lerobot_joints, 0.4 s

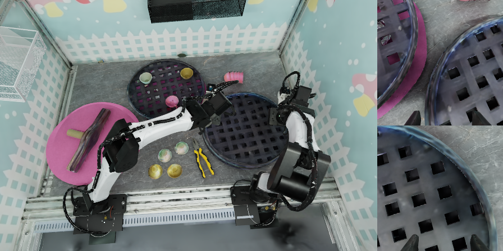R joints -26 76 48 -35 -8 -16, 286 -423 95, 46 -8 -89, -17 -99 1, 54. L joints -62 128 111 -41 -25 -39, 324 -148 111, 59 -21 -78, -28 -96 5, 52. Camera -139 -50 899, 46 -1 -89, -6 -100 -2
{"right_j1.pos": -25.9, "right_j2.pos": 76.0, "right_j3.pos": 47.5, "right_j4.pos": -34.8, "right_j5.pos": -8.2, "right_j6.pos": -15.6, "right_grip.pos": 58, "left_j1.pos": -62.4, "left_j2.pos": 128.5, "left_j3.pos": 111.1, "left_j4.pos": -41.4, "left_j5.pos": -24.6, "left_j6.pos": -39.1, "left_grip.pos": 56}

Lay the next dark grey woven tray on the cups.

{"right_j1.pos": -44.3, "right_j2.pos": 74.2, "right_j3.pos": 46.8, "right_j4.pos": -37.0, "right_j5.pos": -15.0, "right_j6.pos": -27.2, "right_grip.pos": 57, "left_j1.pos": -62.5, "left_j2.pos": 129.5, "left_j3.pos": 110.6, "left_j4.pos": -41.5, "left_j5.pos": -27.8, "left_j6.pos": -38.4, "left_grip.pos": 55}
